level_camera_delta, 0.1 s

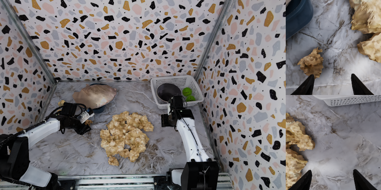R 182 765 426, -1 92 38, 100 -1 4, 66. L -317 861 441, 31 89 35, 73 1 -68, 61. Camera 930, 3 78 63, 100 -4 0

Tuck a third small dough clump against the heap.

R500500500500500500499 L467496528509488491501
